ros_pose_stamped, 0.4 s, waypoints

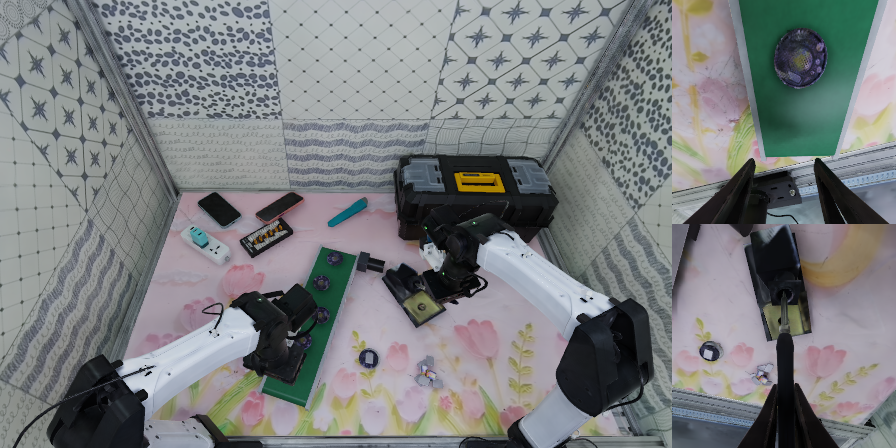R 291 -175 145, 6 2 -100, 31 -95 1, 14. L 155 176 85, 0 1 -100, -35 -94 -1, 58. Camera -111 59 887, 64 0 -77, 0 -100 0
right_pose: {position: {x: 0.2906, y: -0.1754, z: 0.1446}, orientation: {x: -0.987, y: -0.158, z: -0.033, w: 0.002}}
right_gripper: {position: 0.0140}
left_pose: {position: {x: 0.1547, y: 0.1762, z: 0.0852}, orientation: {x: -0.984, y: 0.176, z: 0.001, w: 0.004}}
left_gripper: {position: 0.0582}

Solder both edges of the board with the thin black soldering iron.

right_pose: {position: {x: 0.2967, y: -0.1715, z: 0.1406}, orientation: {x: -0.987, y: -0.157, z: -0.033, w: 0.005}}
right_gripper: {position: 0.0000}
left_pose: {position: {x: 0.1548, y: 0.1762, z: 0.0852}, orientation: {x: -0.985, y: 0.174, z: 0.004, w: 0.000}}
left_gripper: {position: 0.0574}
